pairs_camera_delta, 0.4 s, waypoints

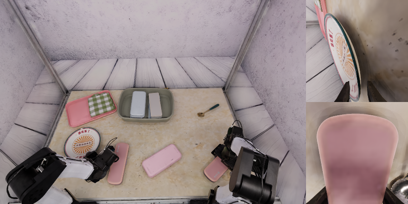R 362 307 875, 10 60 80, 64 58 -51, 74. L -332 284 895, -54 -14 83, 35 86 37, 25. Camera 890, -1 -65 -76

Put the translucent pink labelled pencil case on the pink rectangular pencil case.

R: position x=-51 y=-20 z=-29 rotation rx=+1.2 ry=+1.7 rz=+0.7 grip=-41 | L: position x=+16 y=-3 z=-35 rotation rx=-1.0 ry=+0.8 rz=-1.2 grip=+4
